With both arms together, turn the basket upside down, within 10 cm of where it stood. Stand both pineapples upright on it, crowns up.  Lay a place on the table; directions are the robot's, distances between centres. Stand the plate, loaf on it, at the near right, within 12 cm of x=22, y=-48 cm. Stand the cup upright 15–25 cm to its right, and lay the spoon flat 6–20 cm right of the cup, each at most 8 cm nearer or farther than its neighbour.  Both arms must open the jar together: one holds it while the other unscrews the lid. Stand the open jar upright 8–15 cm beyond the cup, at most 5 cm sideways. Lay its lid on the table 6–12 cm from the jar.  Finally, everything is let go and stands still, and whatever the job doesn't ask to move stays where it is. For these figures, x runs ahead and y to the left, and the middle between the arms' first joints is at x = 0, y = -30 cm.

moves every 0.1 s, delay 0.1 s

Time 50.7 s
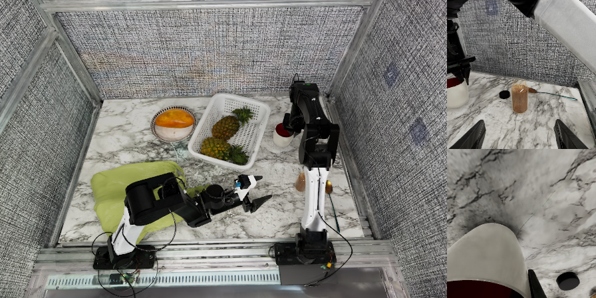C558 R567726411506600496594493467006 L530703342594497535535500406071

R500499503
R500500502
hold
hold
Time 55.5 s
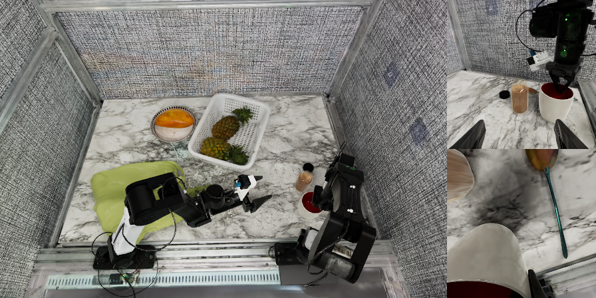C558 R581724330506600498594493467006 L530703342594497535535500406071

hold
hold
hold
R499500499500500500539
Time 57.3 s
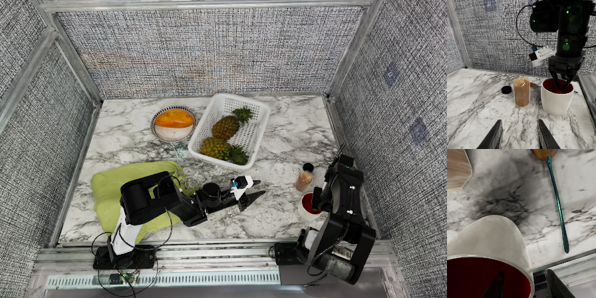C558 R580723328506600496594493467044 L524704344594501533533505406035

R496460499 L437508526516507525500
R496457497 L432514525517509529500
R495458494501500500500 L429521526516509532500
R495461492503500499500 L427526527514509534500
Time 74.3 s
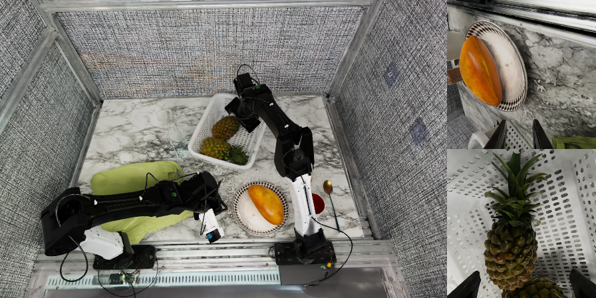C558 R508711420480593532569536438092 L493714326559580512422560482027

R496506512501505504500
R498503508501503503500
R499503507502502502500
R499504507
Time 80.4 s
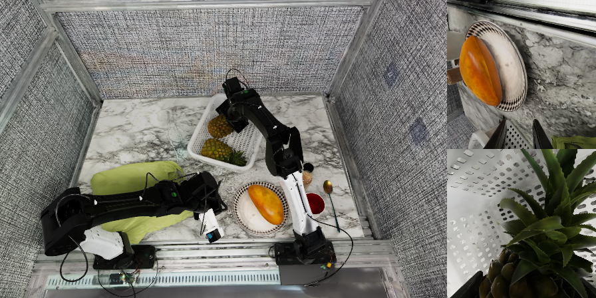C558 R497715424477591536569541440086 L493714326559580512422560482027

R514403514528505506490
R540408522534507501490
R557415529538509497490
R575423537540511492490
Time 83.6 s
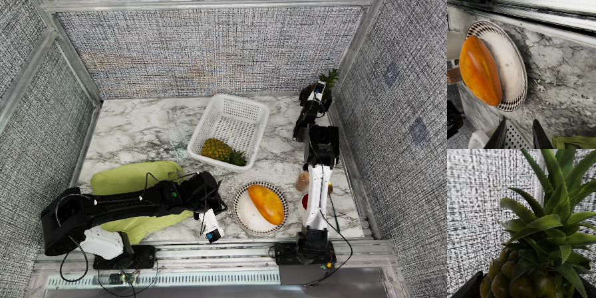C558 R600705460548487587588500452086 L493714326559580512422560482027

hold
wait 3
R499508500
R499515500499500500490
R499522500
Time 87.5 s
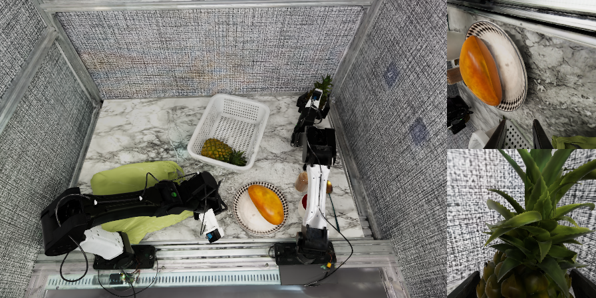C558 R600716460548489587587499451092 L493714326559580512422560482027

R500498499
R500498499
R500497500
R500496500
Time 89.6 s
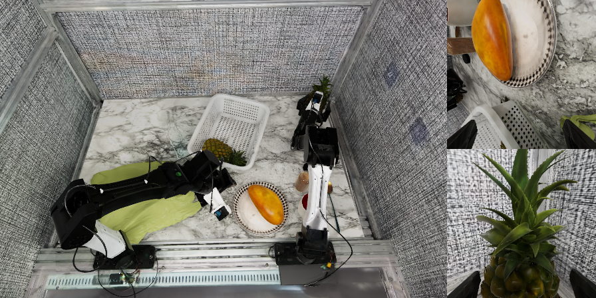C558 R598713452549490587587499451092 L495706343556581518428558463090

R476470466500500500500 L503487559476471506500
R480462472499500500500 L500491560475469507500
R488457483 L495503557474468509500
R494462490 L491513553474468511500
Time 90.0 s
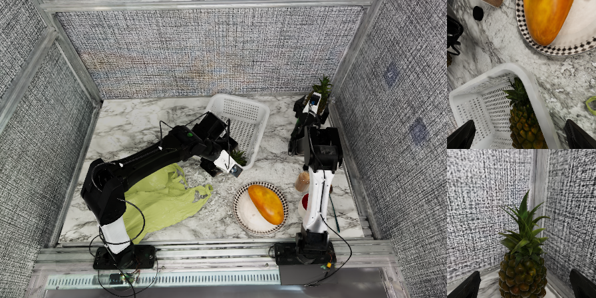C558 R591700441548488587587500451092 L499697368550584521444550434092

R497477496497500500500 L484529541475470514500
R497493499494500500500 L479540532477473516500
R497509501492499500500 L476546520480477516500
R497516502492499500500 L477544515483480516500
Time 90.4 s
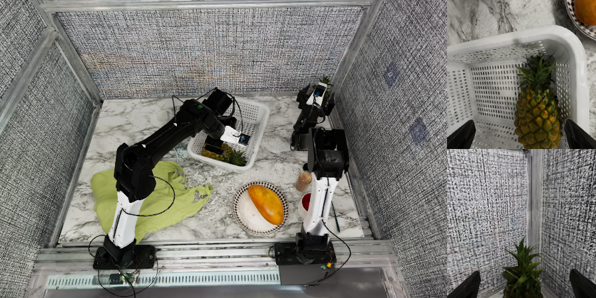C558 R590685439549483586587502451092 L498700387537591518464532413092

R497517503493499500500 L482536511486485512500
R497516503494499500500 L488529511490488509500
R496514503495499500500 L490522504492492507500
R497514503495499500500 L492517499494495505500
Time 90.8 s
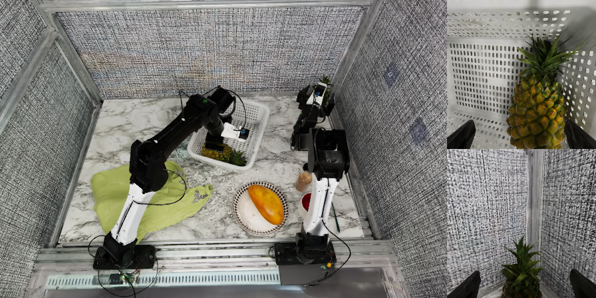C558 R590686438549484586587501451092 L494708393527595514475521405092

R497514503495499500500 L494514495495498504500
R497513503495499500500 L496513495496499504500
R497511502496499500500 L496513496496499504500
R498509502 L496513496496500503500
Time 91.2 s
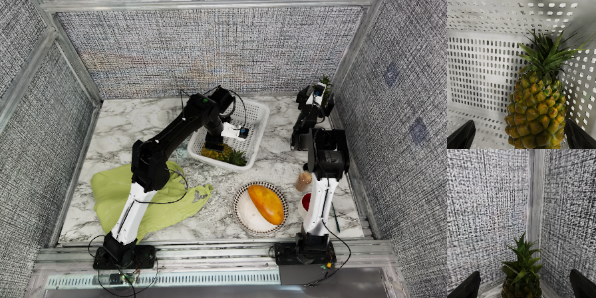C558 R590687439549487586587500451092 L493709393525596513478519404092

R499507501 L498512497497500503500
R500504501 L499510498498500502500
R500504501 L499507499
R500504501 L500503499
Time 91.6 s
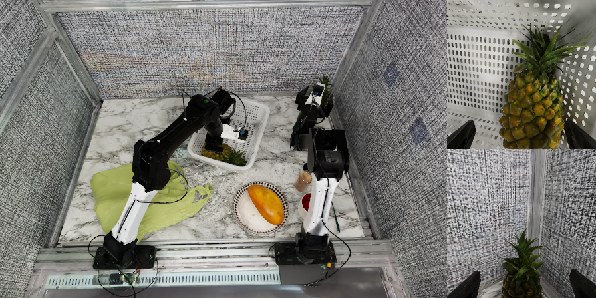C558 R590688439549488587587499451092 L492711392523597511478516404092

R500503501 L500502499
R500503501
R500503501
R500503501
R500503501
R500503500
hold
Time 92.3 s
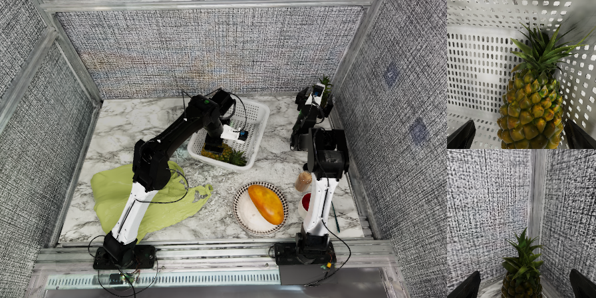C558 R590689439549488587587499451092 L492712392522597510478515404092

hold
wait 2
L500505495497501503500
L498510489494502507500
L502519491494502507500
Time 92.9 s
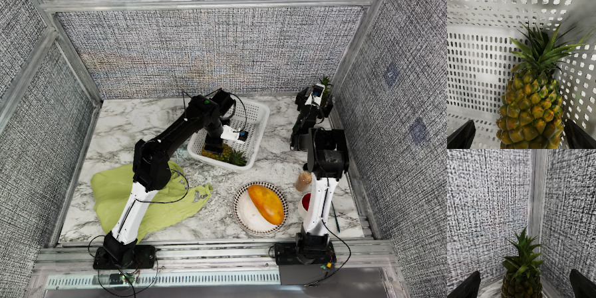C558 R590689439549489587587499451092 L492713392521597510478514404092

L504524493495502506500
L507524493497502503500
L509521496
L508518498
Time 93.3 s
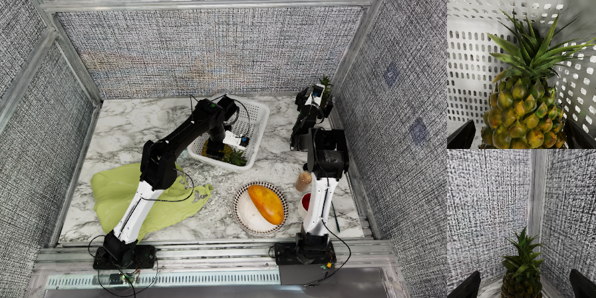C558 R590689439549489587587499451092 L492722391515599503476507403092

L508515500501501499500
L506510497
L505508495499501501500
L504505494
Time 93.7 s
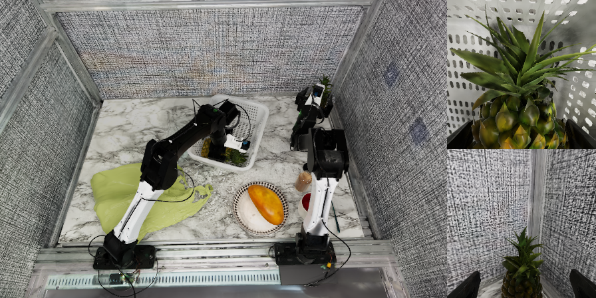C558 R590689439548488587587499451092 L494727392516599504476508403092

L503503494
L503503494
L503502494
L503502494
L502502494
L502501494
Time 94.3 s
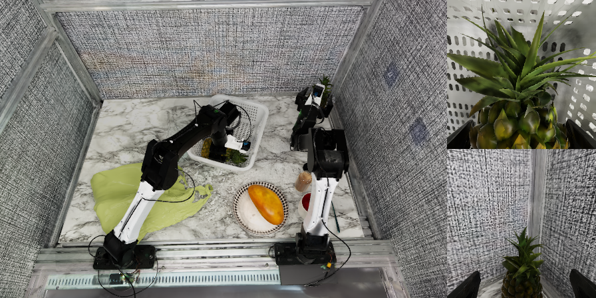C558 R590689439548488587587499451092 L494728391515599504476508403092

L501500495
L500499497
L500498499
hold
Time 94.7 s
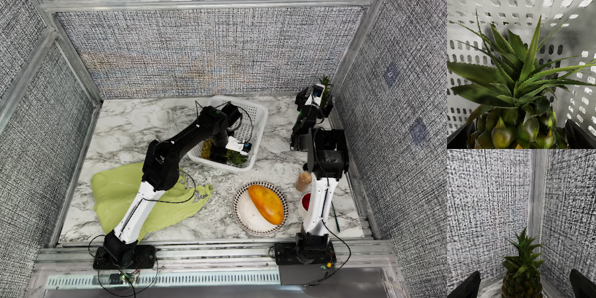C558 R590689439548488587587499451092 L495729390514599503475507403092

hold
hold
hold
L500499500500500499471
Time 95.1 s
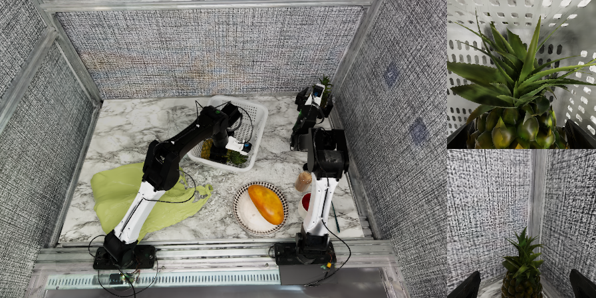C558 R590689439548488587587499451092 L494729390514599503475506403092

L500499500500500499471
L500499501501500499477
L500499501501500499478
L500499501501500499478
hold
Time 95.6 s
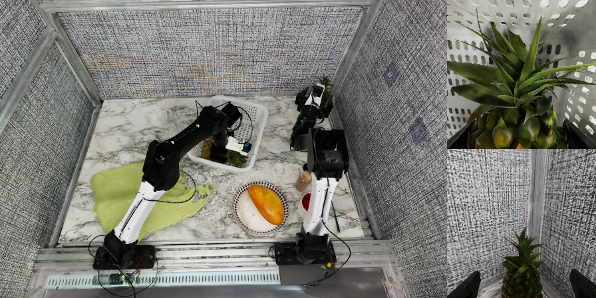C558 R590689439548488587587499451092 L494729390514599502475506403087

hold
hold
hold
hold
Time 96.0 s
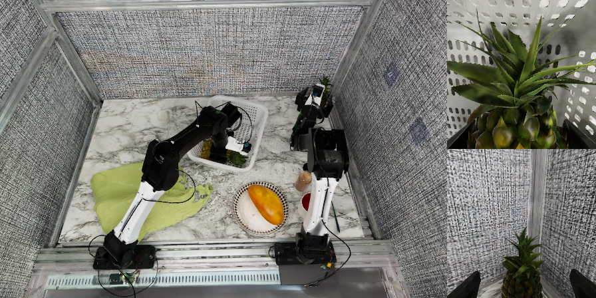C558 R590689439548488587587499451092 L494729390514599503475506403087

L497490500
L494481500502500499490
L492471500503500498490
L491461498504500497490
L490451501505500496490
L489445502506500495490
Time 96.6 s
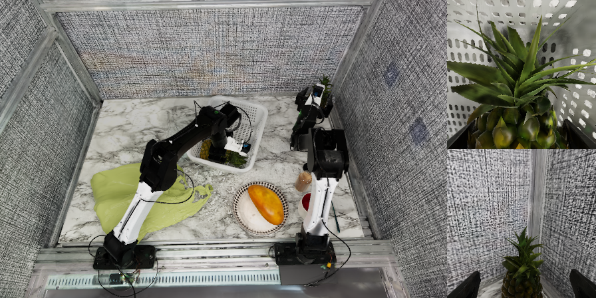C558 R590689439548488587587499451092 L493726388515599503475506403087

L487443504507500495490
L487444504508501495490
L489441505509501494490
L490438506511501493490
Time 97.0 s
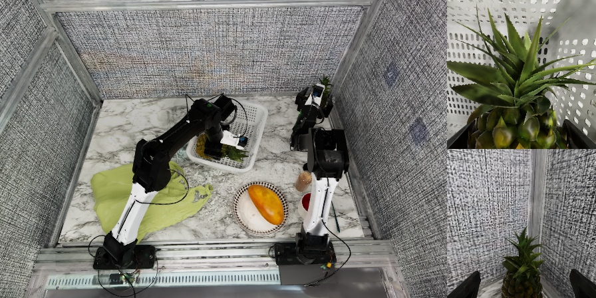C558 R590689439548488587587499451092 L490715388518598506476510403087

L486434509513498491490
L481430512515495489490
L459441515512485491490
L442456519509476492490
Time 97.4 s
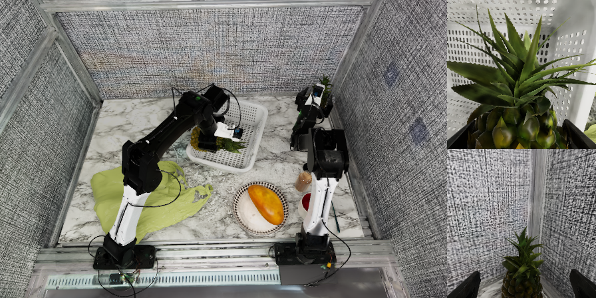C558 R590689439548488587587499451092 L486701389523596514480519404087

L427474523504468494490
L422484527502463495490
L422489528501462496490
L423490527501461497490
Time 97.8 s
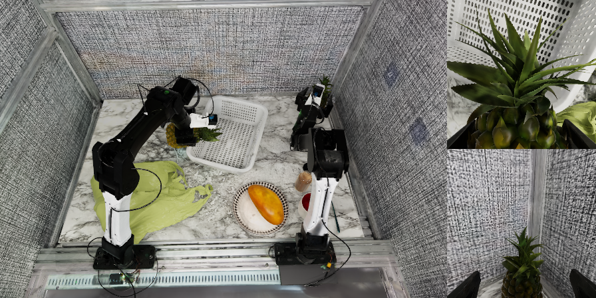C558 R590689439548488587587499451092 L462696393521596519511517402087

L423491525502461498490
L422492525502461498490
L422495524502461499490
L422498525502460500490
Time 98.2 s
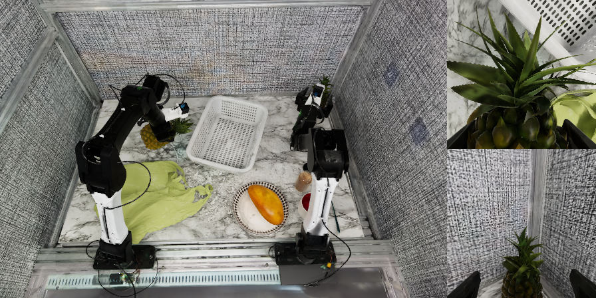C558 R590689439548488587587499451092 L437699399514597521549511414087

L424504524501460500490
L425511523499461500490
L428519523498462501490
L431522524498463501490
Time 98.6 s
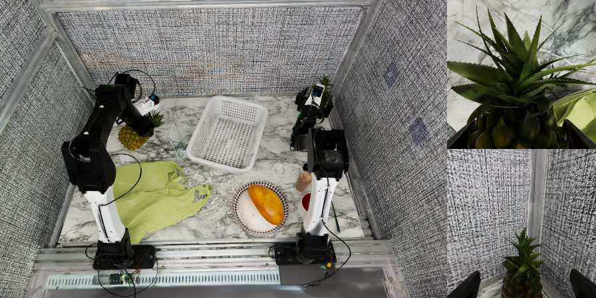C558 R590689439548488587587499451092 L413702404507597522580508440087

L437520523499465502490
L440516524500467502490
L444515523501469502490
L446517521501471502490
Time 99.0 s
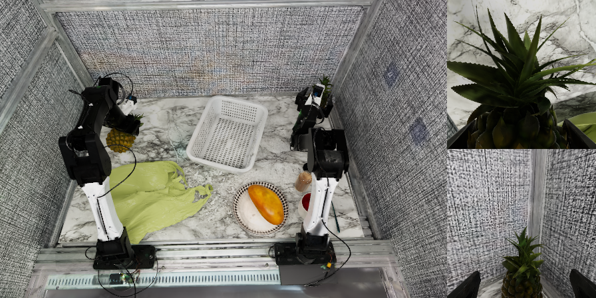C558 R590689439548488587587499451092 L394712409501598517595504471087

L452520517500475503490
L457521517501478503490
L468522515502484503490
L476522514503488503490
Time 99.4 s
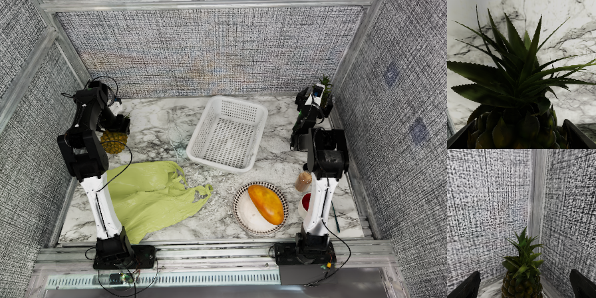C558 R590689439548488587587499451092 L381720412498599515600503494087

L483519511503493504490
L488521508502495504490
L490520504500497503490
L490517503500498503490
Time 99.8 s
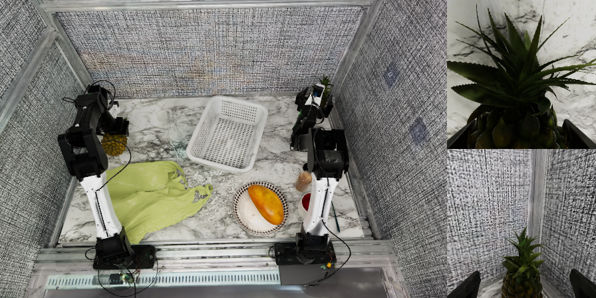C558 R590689439548488587587499451092 L379726414497599515600503501087

L490511503500498504490
L491506503501498504490
L490503504501498504490
L490501504501498504490
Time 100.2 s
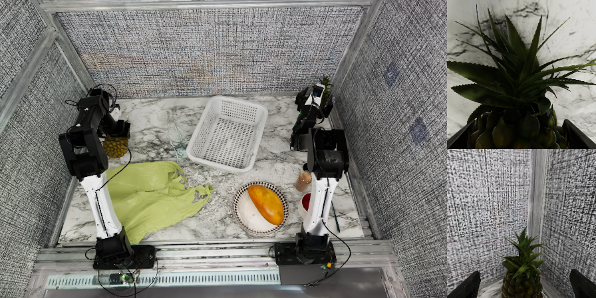C558 R590689439548488587587499451092 L379730414497599515600503501087

L490499504501498504490
L491499504501498503490
L492499504501499503490
L493500503
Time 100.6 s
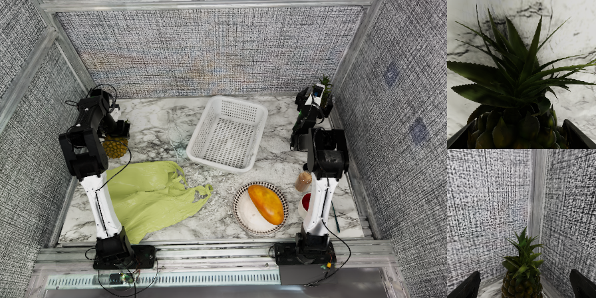C558 R590689439548488587587499451092 L378730414495599515600504502087

L495499503
L497498503
L499498502
L500499502
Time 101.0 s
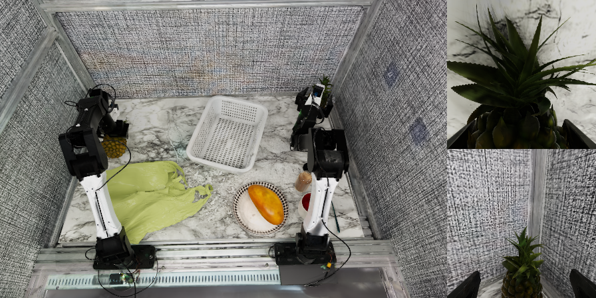C558 R590689439548488587587499451092 L376730414494599515600506503087

hold
hold
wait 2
L501500500500500500514
L501500500500500500507
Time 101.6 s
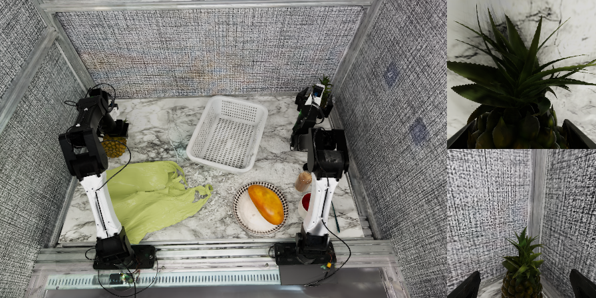C558 R590689439548488587587499451092 L376730415493599516600506503087

L501500500500500499506
hold
hold
L501501498
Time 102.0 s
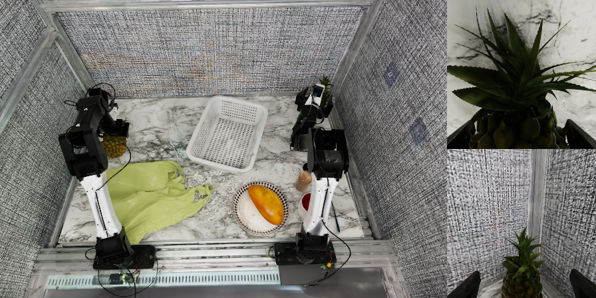C558 R590689439548488587587499451092 L376730415493598516600506503092

L501501498
L500501498
L500501498
L500501498
L500501498
L500501498
L501501498
L501501498
L501501498
L501501498
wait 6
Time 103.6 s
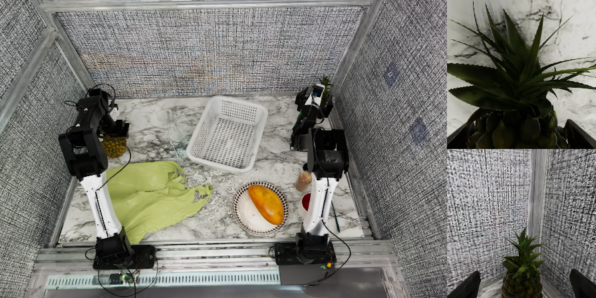C558 R590689439548488587587499451093 L376730414494599515600506503092

hold
R495497501501493495460 L501492497499500500500
R490495501502487489460 L502485493498500500500
R485497500501480482469 L502472494
R486499499501478477490 L502459496
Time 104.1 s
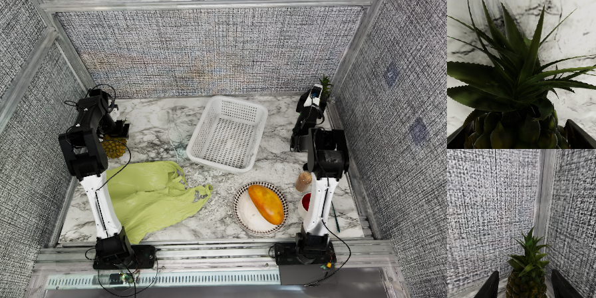C558 R587689439541486590591495458052 L376730413494599513600505503092

R488502497500475473495 L507445501508504503500
R485503497500473470500 L512440503514507505500
R483503496499471468500 L524445500521515508500
R481503495499470468500 L533451503528522510500
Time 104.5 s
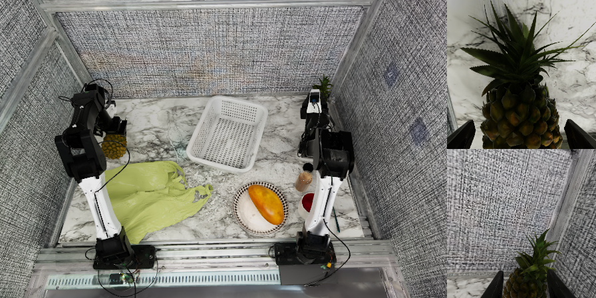C558 R586692438516482597594473480045 L377720410494599516600506501092

R480505493499470468500 L541463504531528512500
R480508493499470468500 L542469510534531512500
R479509493499470468500 L539473513535532512500
R480508493500470468500 L537472514536532512500
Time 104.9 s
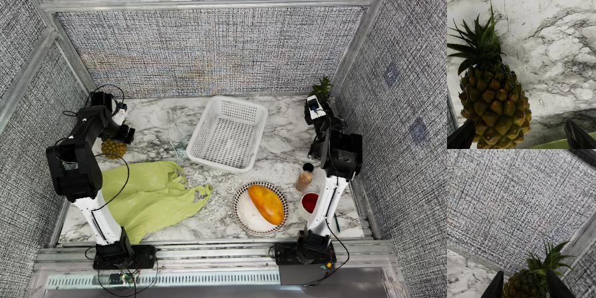C558 R584694436483484597584447506045 L390715402493593536596515478092

R479509491501470469500 L537470515537532512500
R478513489500470470500 L538468515537533512500
R475518486501470471500 L538467515538533512500
R473521484502471472500 L538467513538534512500
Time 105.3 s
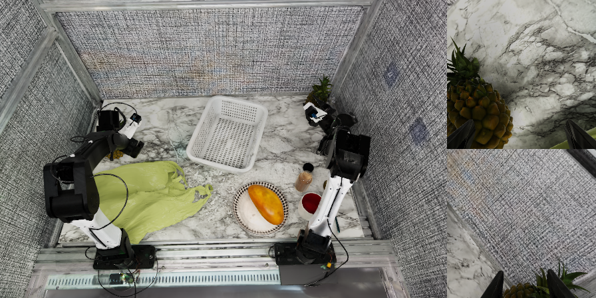C558 R579695433453491588560424525045 L400716398500582558584531456092

R467521480506471472500 L539467511538534512500
R464522476509472473500 L540465510538534512500
R454523471514472475500 L541464508538535512500
R446523467518473477500 L542463506539535512500
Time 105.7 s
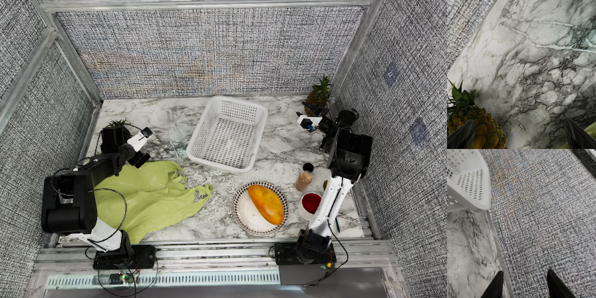C558 R570701428430502572530410531045 L410717395514567573565550442092

R440524465519474480500 L543464503539535512500
R439524464518476483500 L544464500539535511500
R449517469517480486500 L544465498539535511500
R458513473515483489500 L544468496538535511500
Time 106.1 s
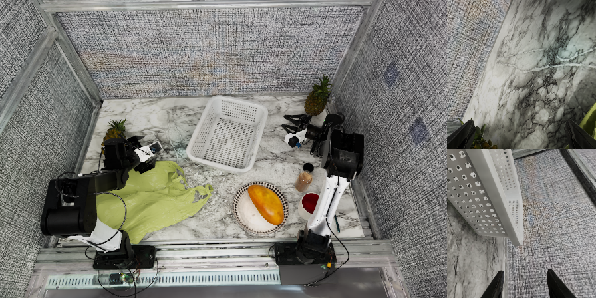C558 R553711417415507553505402521045 L420716392533549581540570441092

R469507480513487491500 L545475492536535511500
R475503484512490493500 L546478488535535511500
R485498489508494495500 L547480486535534511500
R492495493506496497500 L546481484534533511500
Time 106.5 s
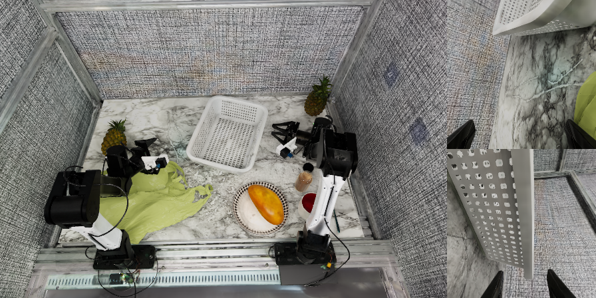C558 R543715412410508543495401509045 L431715388555533577516586451092

R496492496503497499500 L544483484532531510500
R498490497 L541485484530528509500
R498490497 L537487486526524507500
R498490498 L533489486523521506500
